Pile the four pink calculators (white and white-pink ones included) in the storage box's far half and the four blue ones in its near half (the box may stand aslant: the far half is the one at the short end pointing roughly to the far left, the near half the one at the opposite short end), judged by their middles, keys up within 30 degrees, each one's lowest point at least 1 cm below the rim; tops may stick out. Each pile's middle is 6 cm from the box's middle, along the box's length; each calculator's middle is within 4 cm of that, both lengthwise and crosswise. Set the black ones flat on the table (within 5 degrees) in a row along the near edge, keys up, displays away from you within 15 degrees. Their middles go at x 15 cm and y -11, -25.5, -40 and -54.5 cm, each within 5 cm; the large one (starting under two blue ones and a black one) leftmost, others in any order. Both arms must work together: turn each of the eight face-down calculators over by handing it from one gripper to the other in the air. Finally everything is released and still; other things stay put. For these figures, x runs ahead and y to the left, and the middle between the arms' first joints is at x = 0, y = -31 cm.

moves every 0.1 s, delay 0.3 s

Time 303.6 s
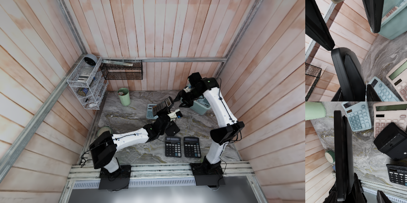C550 R541648366443582511577557471049 L528655363532518593549581468027

R499495503 L499503500
R500497501 L500503500
L500503500
L500502500
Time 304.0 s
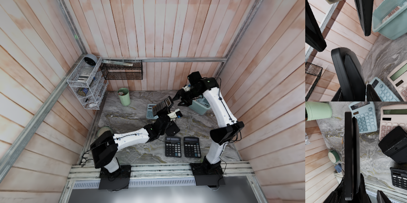C550 R540647368441579514575561475049 L527655364531516594550581469027

hold
R497505505501501499500
R492509511503503499500
R485517513503503498500
R481525512501503497500
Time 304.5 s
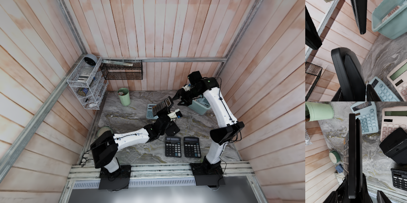C550 R539646368440579515575562476049 L527655364531517594550581469027

R482524508500502496500
R485521505500502496500
R492518505499502496500
R498516504498502496500
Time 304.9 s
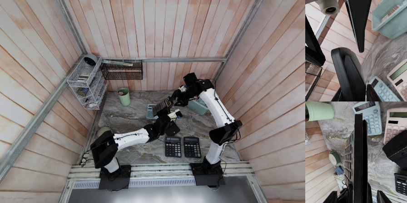C550 R533650370440579515576562478049 L527656364530517594550581469027

R502513505498503497500
R503511504498503497500
R503511503498503497500
R503510503498503497500
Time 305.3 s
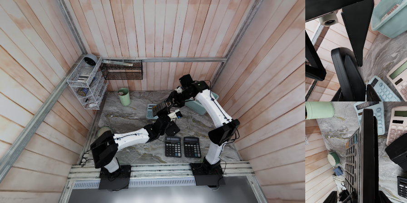C550 R530653370441579515576561479049 L527656364530518594549581469027

R503510503498502497500
R503509502499502498500
R502507501
R502504500
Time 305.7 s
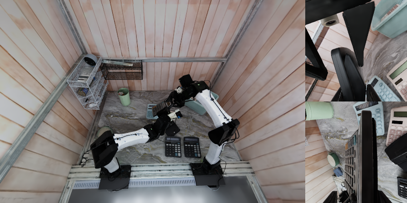C550 R530654370441580515577561478049 L527656364530518594549581469027

R501497500
R501496500
R501496500
R501496499
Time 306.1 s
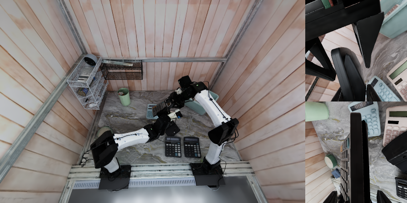C550 R530657370443581515577559476049 L527656364531518594549581469027

R501496499
R501496499
R500496499
R501497499
R501496499
R500497499500500500460
R500497499500500500460
R500496499500500500469
R499496499501499501479
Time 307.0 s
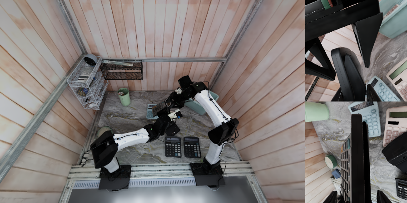C550 R530657371443581515577559476041 L527656364531518594549581469027

R499496499501499501479
R498496499501499501479
R499496499
R499496500
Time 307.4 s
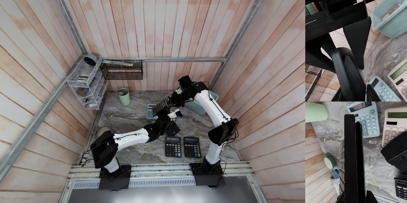C550 R531657371444582515578558476022 L527656364530517594550581470027

R498497499
R498497499
R498498499 L500502499
R498498499 L500502499
R498498499 L497502498500499500529
R498498499 L495502497500498501529
R498499499500499501490 L490502488499498502525
R499500498499498501490 L484502479498498503500
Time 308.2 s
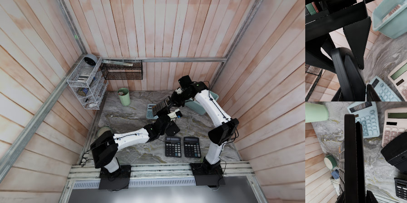C550 R531656371444582515578558476022 L527655364530517594550581470028

R497507495498492500490 L480502462495504507500
R496515492495486499490 L476502452492510511500
R491527493494476500490 L470496447489518514500
R486540496493468500490 L467494446485525517500
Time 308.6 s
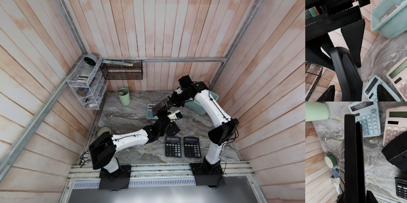C550 R530656370443581514578559477022 L527655360532518593548582468054

R478545500497462502490 L460488449483528517500
R473541502503459504490 L457485452482531516500
R465527497510459508490 L456475465486525511500
R458517491515458512490 L457472473488520508500
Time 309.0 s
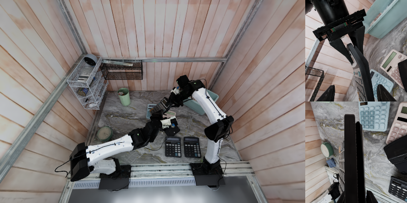C550 R527659369440580501580560496022 L518645345547526585536582455054

R450516480514458513490 L469480483492513506500
R446520475513458514490 L477488493494507504500
R444530467508460512490 L488503496495504505500
R444538460504462511490 L493508498496502504500
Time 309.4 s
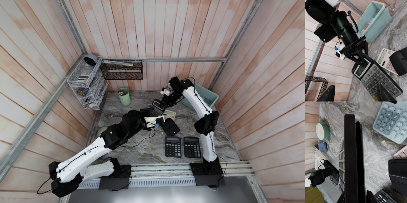C550 R515665371437577488569563535022 L504628337562532572525579444054

R447544454499465509490 L497509497497501503500
R449547451496468508490 L497507499498500503500
R454551450494471507490 L497505500
R457554449492474507490 L497505500
